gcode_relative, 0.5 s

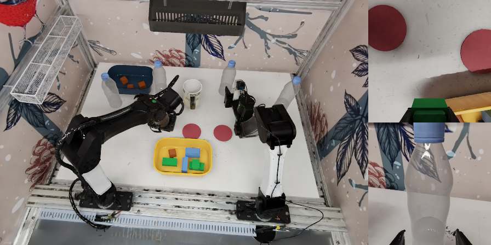R 536 -191 113, 98 21 -6, 21 -98 0, 48. L 302 103 121, 34 -3 -94, -16 -99 -2, 30. Camera -192 -7 946, 53 3 -85, 7 -100 1

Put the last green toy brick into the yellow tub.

T1 G91 G1 X0.0 Y0.0 Z0.0 A0.0 B0.0 C0.0 S49.2
T2 G91 G1 X-52.1 Y-34.0 Z-16.4 A-2.6 B-2.5 C3.8 S0.0
